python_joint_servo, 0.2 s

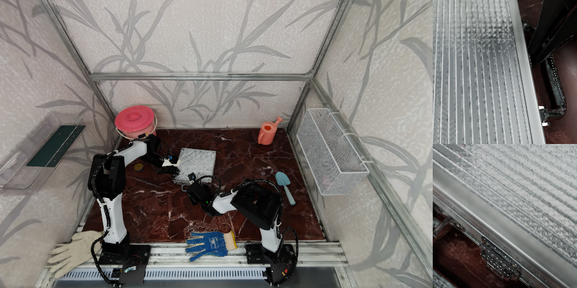R joints 58 109 46 20 21 15, 291 31 23, 67 38 -64, 51 -86 3, 10. L joints -7 122 89 -61 49 99, 360 128 77, -16 -73 -66, -97 24 -4, 15. Camera -123 -73 886, 64 -1 -77, -1 -100 0
right.servo_j([1.006, 1.906, 0.810, 0.346, 0.366, 0.270])
right.gripper.move(0.010)
left.servo_j([-0.129, 2.132, 1.552, -1.065, 0.848, 1.724])
left.gripper.move(0.015)

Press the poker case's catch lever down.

right.servo_j([1.115, 1.768, 0.676, 0.417, 0.480, 0.335])
right.gripper.move(0.022)
left.servo_j([-0.123, 2.126, 1.557, -1.158, 0.841, 1.758])
